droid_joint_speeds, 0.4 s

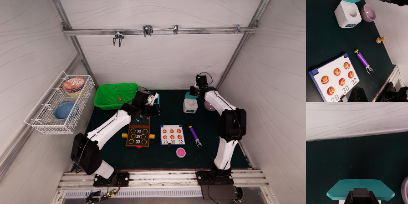R joints 7 114 98 -27 9 10, 554 -267 198, 73 -8 -68, -12 -99 -1, 20. L joints -33 88 75 -28 27 -29, 321 6 258, 32 -76 -57, -42 -65 63, 0. Camera -129 57 874, 65 0 -76, -1 -100 -1

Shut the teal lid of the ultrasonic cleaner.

[0.08, -0.37, -0.87, 0.53, 0.05, 0.04, 0.81, 0.00, 0.00, 0.00, 0.00, 0.00, 0.00, 1.00]
